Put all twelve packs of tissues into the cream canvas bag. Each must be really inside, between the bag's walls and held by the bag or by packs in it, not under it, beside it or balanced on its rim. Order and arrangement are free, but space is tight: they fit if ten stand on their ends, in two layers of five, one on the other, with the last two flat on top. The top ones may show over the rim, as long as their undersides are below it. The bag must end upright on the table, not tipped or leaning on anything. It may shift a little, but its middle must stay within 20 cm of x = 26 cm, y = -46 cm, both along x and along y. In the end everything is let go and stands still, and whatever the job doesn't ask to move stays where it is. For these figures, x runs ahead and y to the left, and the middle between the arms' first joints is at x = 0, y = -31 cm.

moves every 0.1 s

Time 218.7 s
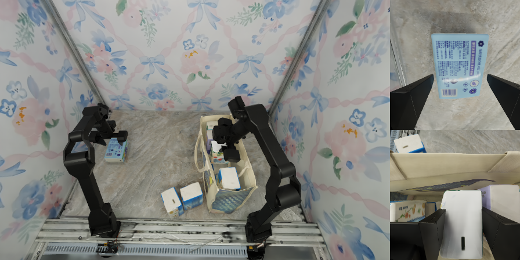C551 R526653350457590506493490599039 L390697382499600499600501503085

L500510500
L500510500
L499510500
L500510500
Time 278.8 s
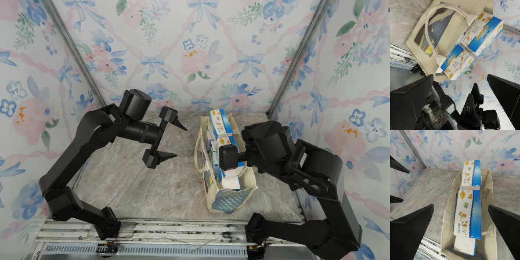C551 R533611325465561571593517531086 L491615330577561517537435566086

hold
hold
hold
hold
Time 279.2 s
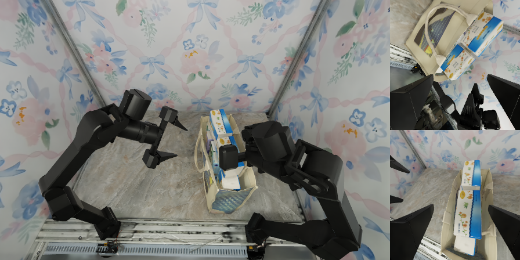C551 R533611325465561571593517531086 L491615330577561517537435566086

hold
hold
hold
hold
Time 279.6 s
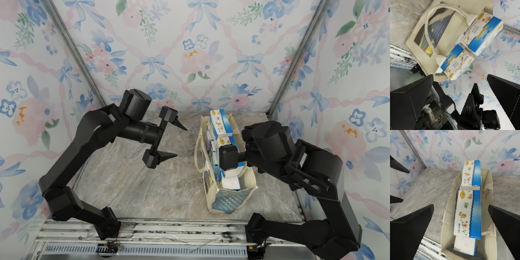C551 R533611325465561571593517531086 L491615330577561517537435566086

done
